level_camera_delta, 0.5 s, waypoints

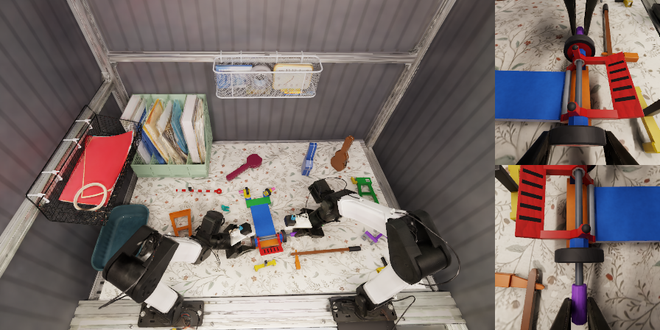R 183 841 353, -53 84 -10, -17 1 98, 13. L 8 851 322, 85 49 17, 19 1 -98, 47. Camera 894, 0 78 63, 100 0 0

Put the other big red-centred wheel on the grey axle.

R481501498499500502487 L500500500499500500455
